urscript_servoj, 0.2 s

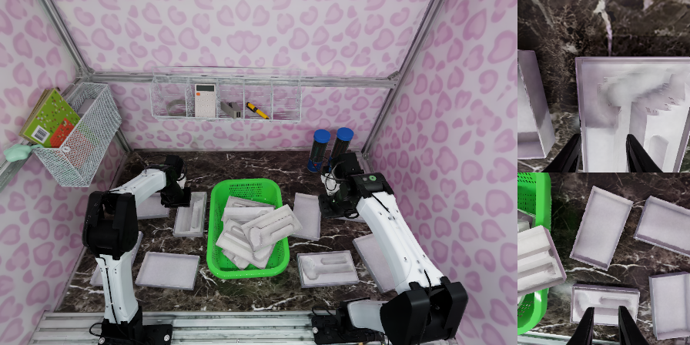R joints 5 76 75 -70 -1 -1, 282 -271 218, 33 3 -94, 11 -99 0, 21. L joints -9 122 92 -50 0 -9, 436 232 40, 16 -3 -99, -1 -100 2, 42. Camera -109 -32 876, 64 -4 -77, -5 -100 1
servoj([0.0934, 1.3236, 1.3140, -1.2172, -0.0121, -0.0100]) # right
rq_move(196) # right
servoj([-0.1615, 2.1354, 1.6017, -0.8655, -0.0024, -0.1550]) # left
rq_move(136) # left

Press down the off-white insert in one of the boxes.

rq_move(194) # right
servoj([-0.1688, 2.1252, 1.6374, -0.9065, -0.0042, -0.1619]) # left
rq_move(134) # left
